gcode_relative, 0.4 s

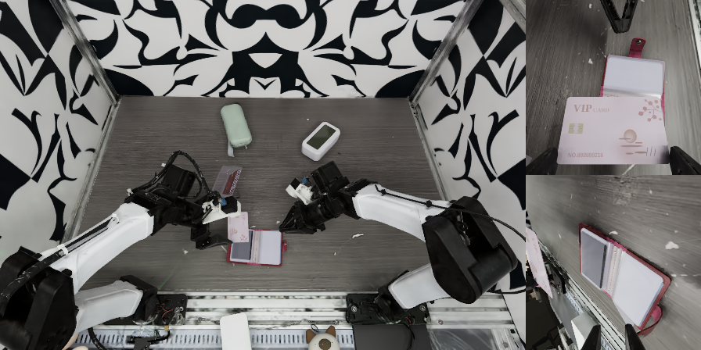R 192 -52 77, -15 72 -67, 11 -66 -74, 18. L 191 104 102, 4 -70 -71, -100 -7 1, 84. Camera -93 18 839, 51 -1 -86, 0 -100 1

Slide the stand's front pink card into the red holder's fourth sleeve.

T1 G91 G1 X0.0 Y-0.2 Z-0.1 A0.0 B0.0 C0.0 S18.0
T2 G91 G1 X-6.3 Y3.9 Z-9.6 A2.5 B0.0 C-0.2 S80.5
